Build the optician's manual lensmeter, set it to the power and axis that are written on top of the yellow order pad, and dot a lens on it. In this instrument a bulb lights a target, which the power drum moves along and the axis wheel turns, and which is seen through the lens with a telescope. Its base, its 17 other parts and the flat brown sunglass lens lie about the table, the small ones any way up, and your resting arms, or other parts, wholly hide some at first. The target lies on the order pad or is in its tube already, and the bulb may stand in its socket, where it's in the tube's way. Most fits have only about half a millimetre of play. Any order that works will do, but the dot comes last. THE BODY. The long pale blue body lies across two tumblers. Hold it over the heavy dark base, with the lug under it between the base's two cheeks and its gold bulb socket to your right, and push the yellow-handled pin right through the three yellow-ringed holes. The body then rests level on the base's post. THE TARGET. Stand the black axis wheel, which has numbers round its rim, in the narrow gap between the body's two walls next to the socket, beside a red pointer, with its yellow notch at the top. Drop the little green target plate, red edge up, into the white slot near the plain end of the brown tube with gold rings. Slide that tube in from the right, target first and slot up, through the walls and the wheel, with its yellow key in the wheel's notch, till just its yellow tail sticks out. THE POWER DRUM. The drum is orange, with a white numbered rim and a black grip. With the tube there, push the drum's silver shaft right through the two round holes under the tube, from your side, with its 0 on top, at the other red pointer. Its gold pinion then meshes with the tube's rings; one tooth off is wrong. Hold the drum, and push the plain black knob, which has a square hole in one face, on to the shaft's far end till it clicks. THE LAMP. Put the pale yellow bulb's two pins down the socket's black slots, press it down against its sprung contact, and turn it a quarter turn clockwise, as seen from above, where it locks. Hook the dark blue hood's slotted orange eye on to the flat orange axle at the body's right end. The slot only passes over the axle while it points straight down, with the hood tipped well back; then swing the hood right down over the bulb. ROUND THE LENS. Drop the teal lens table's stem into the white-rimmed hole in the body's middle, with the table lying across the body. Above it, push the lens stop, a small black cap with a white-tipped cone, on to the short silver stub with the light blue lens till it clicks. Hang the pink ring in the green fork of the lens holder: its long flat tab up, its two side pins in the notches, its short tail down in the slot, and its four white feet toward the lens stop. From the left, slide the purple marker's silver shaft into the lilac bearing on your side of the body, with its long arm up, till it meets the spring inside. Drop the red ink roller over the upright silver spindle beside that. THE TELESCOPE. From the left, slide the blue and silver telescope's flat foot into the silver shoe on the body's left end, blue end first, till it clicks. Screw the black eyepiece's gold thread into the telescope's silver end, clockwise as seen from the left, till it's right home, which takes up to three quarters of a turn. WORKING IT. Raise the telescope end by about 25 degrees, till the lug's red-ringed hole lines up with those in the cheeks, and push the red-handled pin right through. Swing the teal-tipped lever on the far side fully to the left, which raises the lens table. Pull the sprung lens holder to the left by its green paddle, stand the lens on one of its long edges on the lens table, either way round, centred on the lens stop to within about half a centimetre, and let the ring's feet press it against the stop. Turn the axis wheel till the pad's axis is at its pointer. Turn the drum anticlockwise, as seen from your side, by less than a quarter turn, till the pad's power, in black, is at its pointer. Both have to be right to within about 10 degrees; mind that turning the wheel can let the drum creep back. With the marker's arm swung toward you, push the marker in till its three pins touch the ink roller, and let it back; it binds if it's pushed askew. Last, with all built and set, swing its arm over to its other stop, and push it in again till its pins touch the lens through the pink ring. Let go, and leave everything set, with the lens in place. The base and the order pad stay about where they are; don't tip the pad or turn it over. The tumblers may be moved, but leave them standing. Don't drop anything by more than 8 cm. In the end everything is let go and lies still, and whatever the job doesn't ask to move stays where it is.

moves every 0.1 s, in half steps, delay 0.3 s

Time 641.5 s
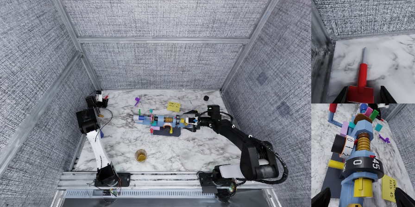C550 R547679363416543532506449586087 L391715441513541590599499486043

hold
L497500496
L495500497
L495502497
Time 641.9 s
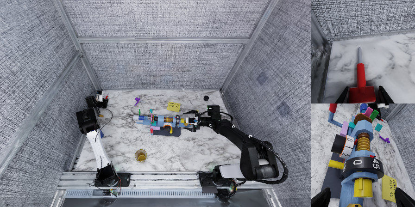C550 R547679363416543532506449586087 L392715441515541590599499484040

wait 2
L498500499500490500500
L498502499500480500500
L496502498500480500500
L496496500502484501500
L496496498500488500500
L497496496498490499500
L498496495498492499500
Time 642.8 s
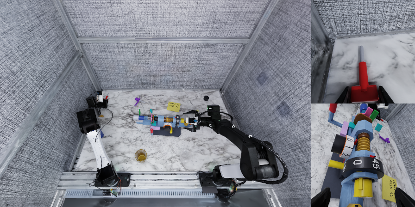C550 R547679363416543532506449586087 L391716441511541591599500488040

L498496495498492499500
L498496495498494499500
L498496495
L500496496
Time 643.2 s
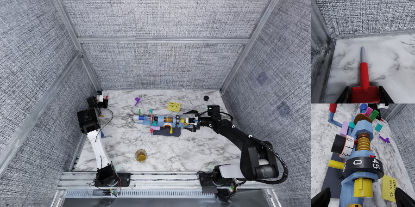C550 R547679363416543532506449586087 L391716441509540591600500490040

L499496497
hold
L500496500
hold
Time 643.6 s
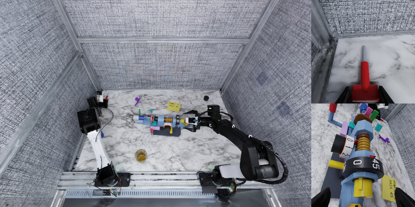C550 R547679363416543532506449586087 L391716441507541591600500493040

hold
hold
L502496501
hold
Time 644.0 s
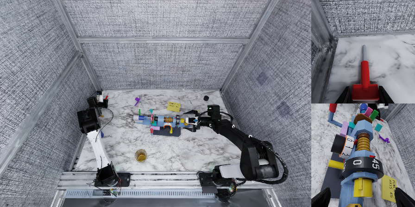C550 R547679363416543532506449586087 L391716441507542591600500493040

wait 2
L499496502502500501479
L501498503502500501479
L501498503502502501486
L501496503502500501486
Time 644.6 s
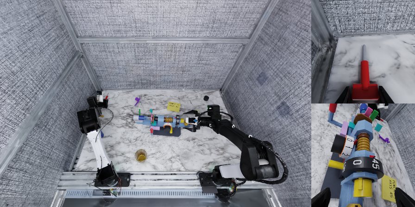C550 R547679363416543532506449586087 L391716440507542591600500493037

L499498502502500501486
L502482501
L500466500
L500442500
L499420502
L498426504
L499446506506502501490
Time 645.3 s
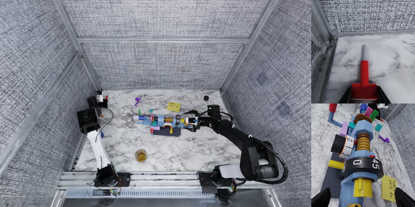C550 R547679363416543532506449586087 L391716440507543590600499493034

L499470506
L499486506
L498482508
L497480510505500503490
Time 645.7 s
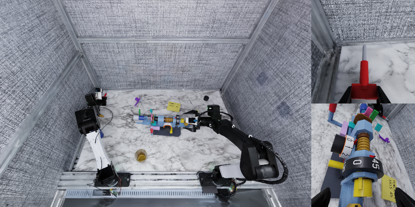C550 R547679363416543532506449586087 L391708440507543590600499493034

L497478510507500504490
L496480507505500503490
L496484507
L497486505
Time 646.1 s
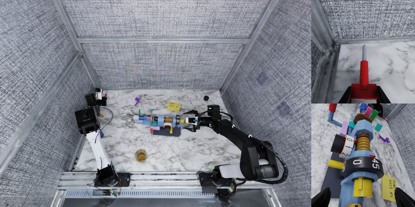C550 R547679363416543532506449586087 L391708440507544590600498493034

L498490504
L500494500
L500496500
L500496500
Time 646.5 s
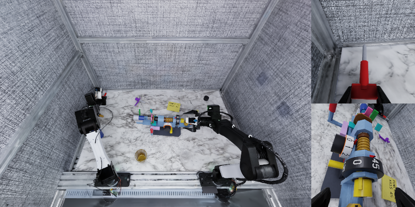C550 R547679363416543532506449586087 L391706441507543590600499493034

hold
L500496500
hold
hold
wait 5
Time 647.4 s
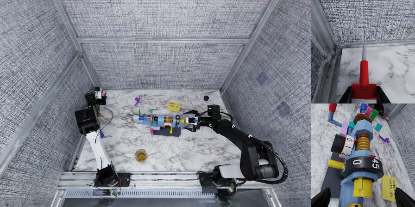C550 R547679363416543532506449586087 L391706441507542590600499493034

L501504498
L501504498
L501504498
R512512502480504494488 L519492485496498498490
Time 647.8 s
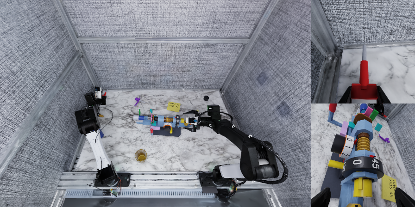C550 R547679363416543532506449586087 L391705441507542591600500493034

R524524506459508488488 L537480472495498497490
R531530505451508486485 L567458454493494496490
R532536494449508485491 L587438446491492495490
R526538480455506488491 L596432437489488494490
R520532474458504489500 L593436434487486495490
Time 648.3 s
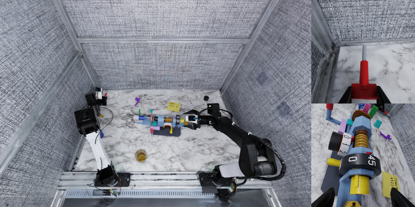C550 R549680366417548530506455589074 L394704437507544590600499493034

R518526478463502492493 L587452428483482493490
R516522481465502493500 L583470424479480493490
R516520481467502494494 L583480419474480493490
R515520481469502495500 L582484416474478493490
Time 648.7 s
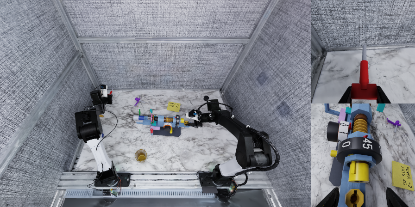C550 R552683367421557523507471595063 L412687428507543590600498493034

R515518481471502494494 L580490411471480494490
R514516482473502495500 L579496406470480493490
R512514481473502495495 L576510398467480494490
R512514481475500496500 L573520391464480495490
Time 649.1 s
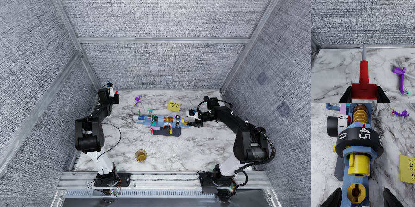C550 R554685367423562517507482598055 L429675417504546589600496498034

R512512481477500497500 L569532385461482498490
R510512480479500498500 L565538380458482498490
R508510480479500498500 L562546377461482502490
R507508481480500499500 L559550373463482506490
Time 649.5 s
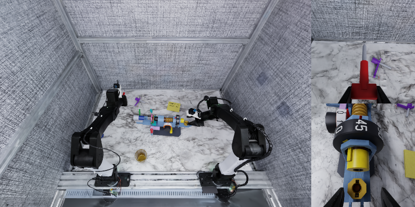C550 R556687367425565513508489599050 L447666402504551586600492500033

R505506482482500500500 L557552374468482510490
R505506482487502500500 L553546377472482515490
R503506481488500501500 L548542378479482518490
R503504481488500501500 L544538381484482521490
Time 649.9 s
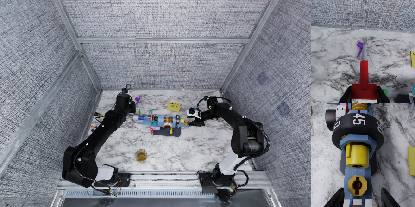C550 R557688367426566509507494600050 L463664384506558581599490501033

R503504481488500501500 L540536384492482523490
R501504485490500502500 L538532389500482525490
R501502489493500501500 L534530391508484524490
R501502494 L532526395515486524490
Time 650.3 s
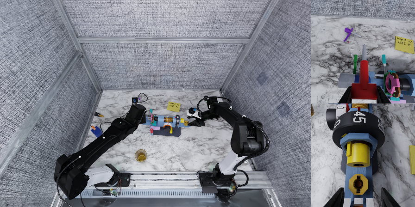C550 R557688367426567508507496600050 L479664365507561579600491498033

L535536403523488521490
L539548412528488519490
L539582434530488520490
L537602454531488518490
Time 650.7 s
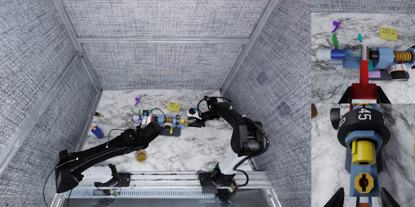C550 R557688365426567506508500600050 L494664345512557581599491492033

L528618481528486515490
L530620498527486509490
L525610508522488505490
L521600511520490506490
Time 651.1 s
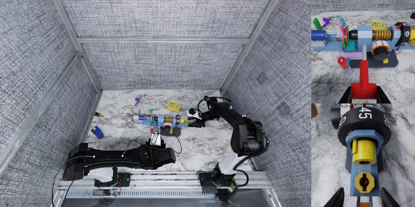C550 R557688365426567505507500600050 L506676331513550585599496488033

L527596521518492505490
L533598531515492506490
L536586548511492508490
L536568561509494509490
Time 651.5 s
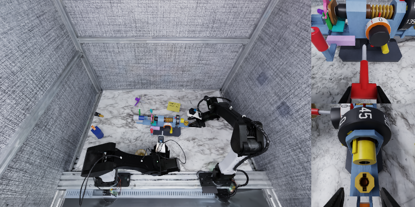C550 R557688365426567505507500600050 L512693330511546588599495490033

L521538551508494511490
L513522532505498512490
L501518512503500515490
L490524506503500520490
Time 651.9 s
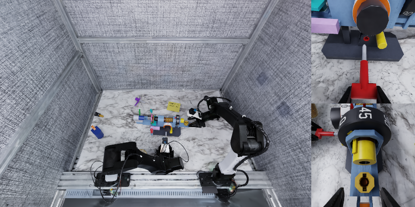C550 R557688365426567505507500600050 L519705336510544589599491493033

L487526502502498522490
L485528503502498522490
L482524504503496520490
L483516502502498517490
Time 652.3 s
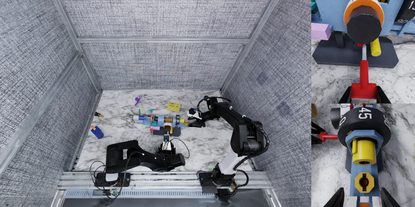C550 R557688365426567505507500600050 L522704339512542590599488492033

L486504502503498511490
L492498503503498506490
L495498502
hold
